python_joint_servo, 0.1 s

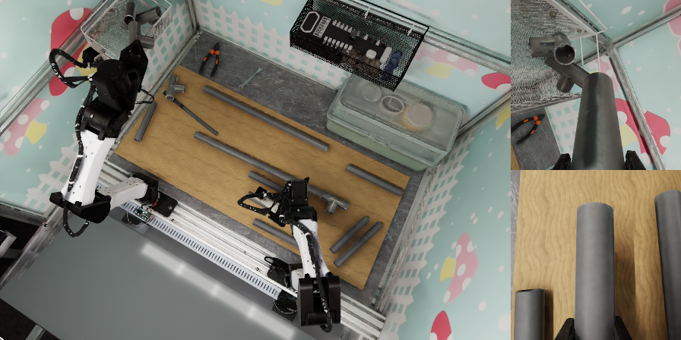R joints 32 70 37 -35 -28 -51, 171 -105 70, 2 57 -82, 100 -1 2, 27. L joints 2 58 83 -36 -24 -64, 294 396 452, 86 48 -18, 37 -34 86, 33. Camera -76 -184 1206, 28 16 -95, 49 -87 0
right.servo_j([0.562, 1.214, 0.648, -0.607, -0.490, -0.891])
right.gripper.move(0.027)
left.servo_j([0.030, 1.008, 1.452, -0.621, -0.420, -1.121])
left.gripper.move(0.033)

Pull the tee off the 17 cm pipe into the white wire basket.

right.servo_j([0.568, 1.220, 0.653, -0.630, -0.503, -0.893])
right.gripper.move(0.000)
left.servo_j([0.028, 1.003, 1.455, -0.620, -0.428, -1.123])
left.gripper.move(0.000)
